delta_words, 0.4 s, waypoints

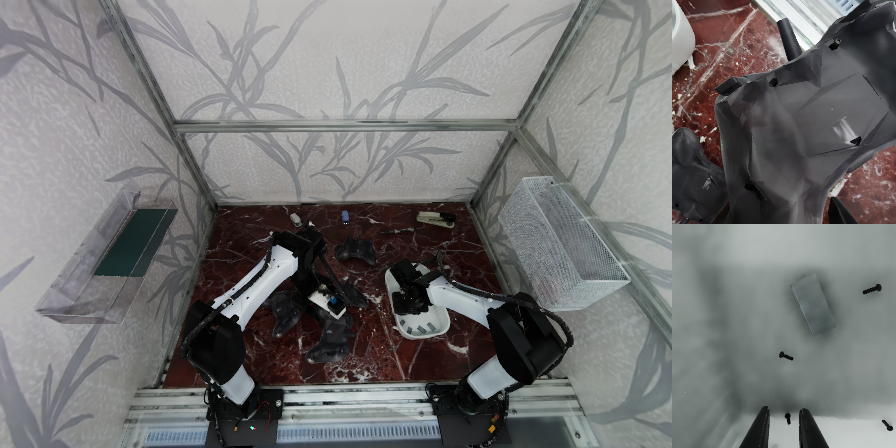R 228 890 346, -2 99 15, 100 1 6, 17. L -28 738 278, 41 85 -34, -66 2 -75, 52. Camera 912, 0 79 62, 100 0 0

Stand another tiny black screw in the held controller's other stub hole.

R right 1 down 7 tipnear 1 tipright 1 close 1 L right 0 tipaway 0 close 41
